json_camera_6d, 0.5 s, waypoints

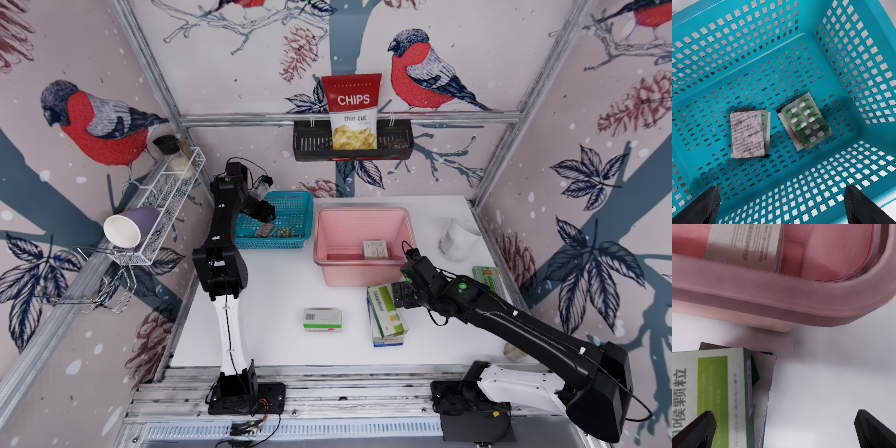R 216 189 789, -7 11 99, 99 -15 9, 86. L -260 -37 977, 21 27 94, 88 36 -30, 77. Camera 886, 0 -65 -76
{"right": {"position": [0.216, 0.189, 0.789], "rotation": [-0.154, -0.983, 0.103, 0.986, -0.145, 0.087], "gripper": 0.086}, "left": {"position": [-0.260, -0.037, 0.977], "rotation": [0.419, -0.894, 0.159, 0.882, 0.359, -0.304], "gripper": 0.077}}

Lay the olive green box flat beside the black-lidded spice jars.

{"right": {"position": [0.150, 0.228, 0.780], "rotation": [-0.219, -0.962, 0.162, 0.968, -0.194, 0.159], "gripper": 0.087}, "left": {"position": [-0.260, -0.037, 0.977], "rotation": [0.419, -0.894, 0.159, 0.882, 0.360, -0.304], "gripper": 0.076}}
